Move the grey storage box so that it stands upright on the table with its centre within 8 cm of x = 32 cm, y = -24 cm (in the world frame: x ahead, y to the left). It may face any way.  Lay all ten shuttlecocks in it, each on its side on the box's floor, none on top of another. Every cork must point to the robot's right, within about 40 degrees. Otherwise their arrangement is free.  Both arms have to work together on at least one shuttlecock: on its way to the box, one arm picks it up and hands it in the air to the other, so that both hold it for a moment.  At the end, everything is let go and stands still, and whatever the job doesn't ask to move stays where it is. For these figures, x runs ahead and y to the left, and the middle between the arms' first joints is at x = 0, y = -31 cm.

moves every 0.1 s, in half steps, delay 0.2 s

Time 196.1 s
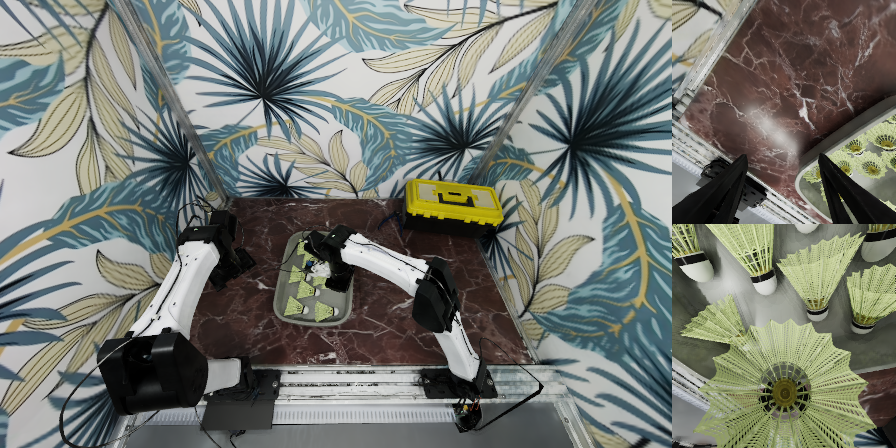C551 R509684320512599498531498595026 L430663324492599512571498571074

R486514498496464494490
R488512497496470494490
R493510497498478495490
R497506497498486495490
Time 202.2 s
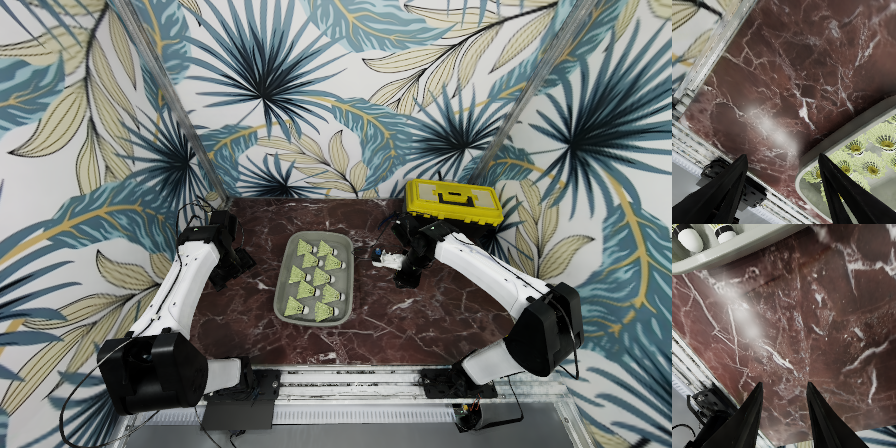C551 R556675323491600502541502591045 L430663324492599512571498571074

R512490507510500513500
R513492505508500512500
R513490505508502512500
R508488506508502512500
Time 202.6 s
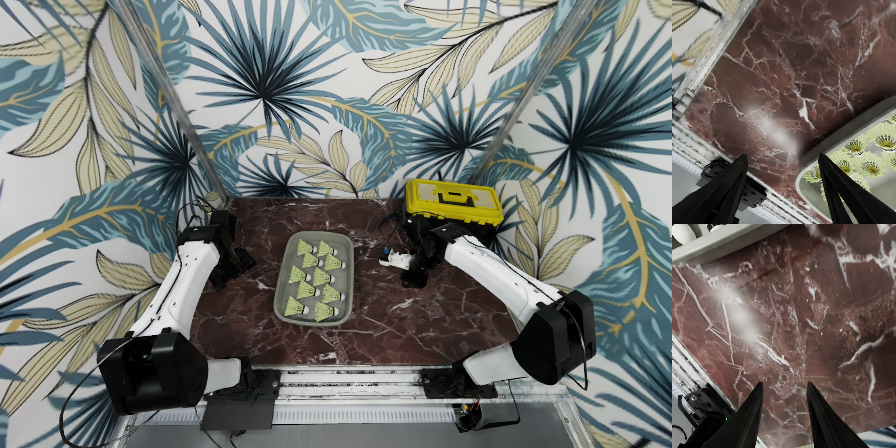C551 R560675323488599504542501591045 L430663324492599512571498571074

R509490504509502510500
R509490504509502510500
R506490502507502509500
R498490504507500509500
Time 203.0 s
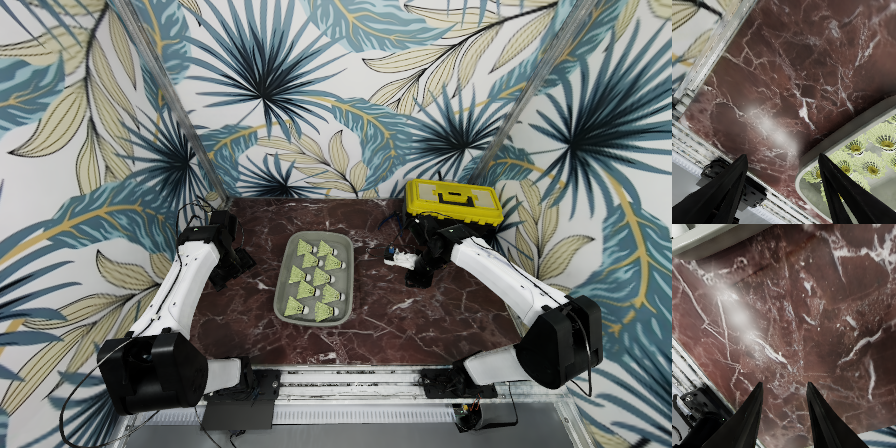C551 R562675324487599505543501590045 L430663324492599512571498571074

R494490504505500509500
R493490501505500509500
R495490502506500507500
R495490502506500507500
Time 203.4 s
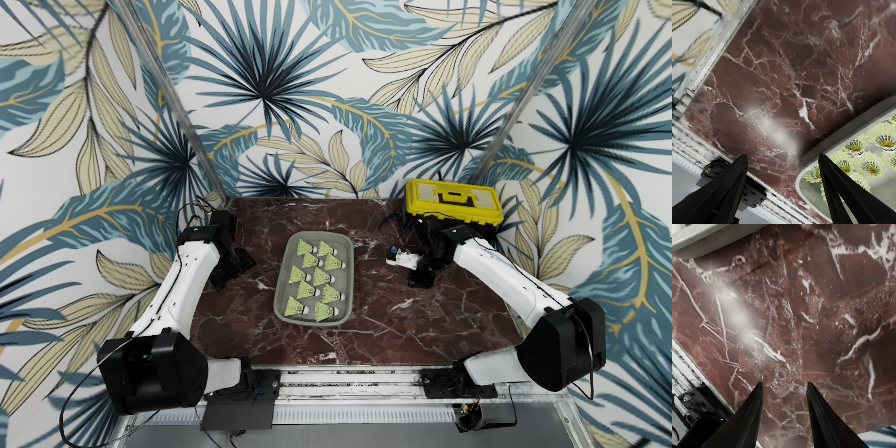C551 R563675324486599505543501590045 L430663324492599512571498571074

R495490502506502507500
R495490502506502507500
R495490502506502507500
R495490502506502507500
R495490502506502507500
R495490502504502506500
R497494503
hold
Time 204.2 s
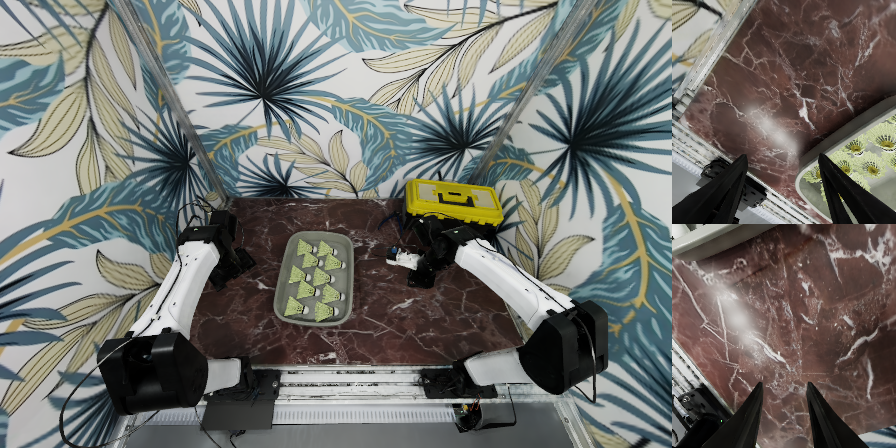C551 R562674324485599508543500590045 L430663324492599512571498571074

hold
hold
hold
hold
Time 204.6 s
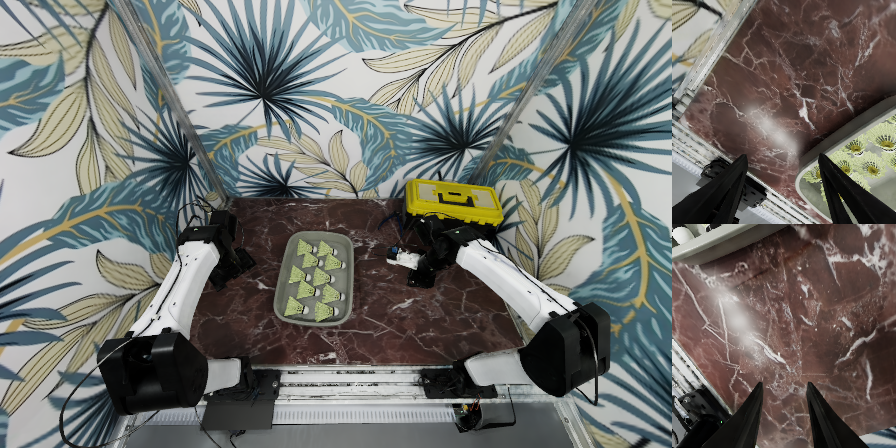C551 R562674324484598508543500590045 L430663324492599512571498571074

hold
hold
hold
hold
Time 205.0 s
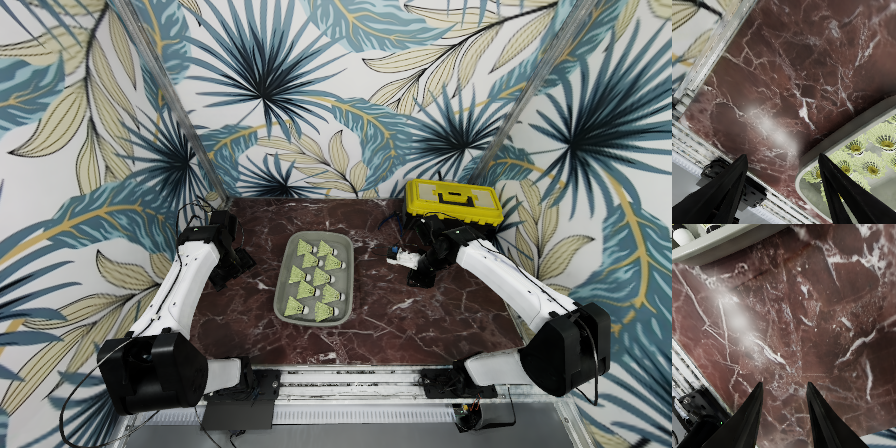C551 R562674324484598508543500590045 L430663324492599512571498571074

hold
hold
hold
hold
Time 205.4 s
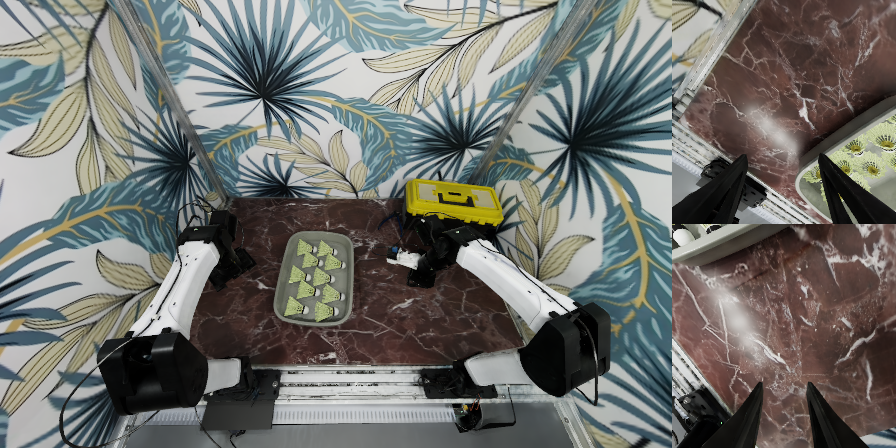C551 R562674324484598508543500590045 L430663324492599512571498571074

hold
hold
hold
hold
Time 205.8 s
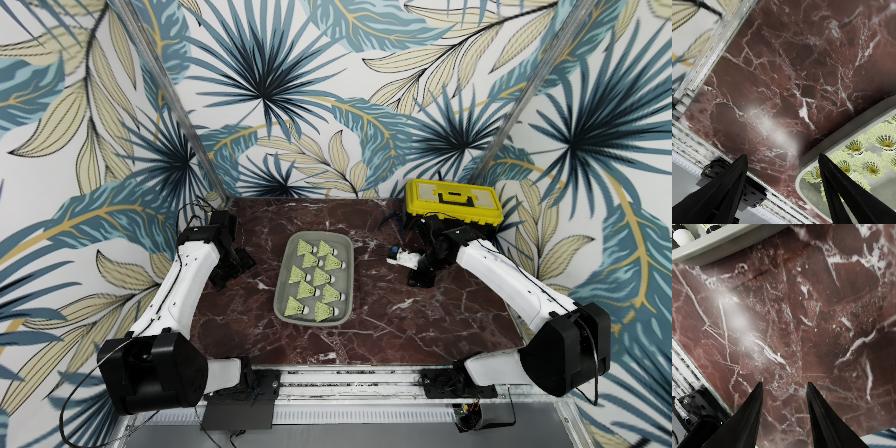C551 R562674324484598508543500590045 L430663324492599512571498571074

done
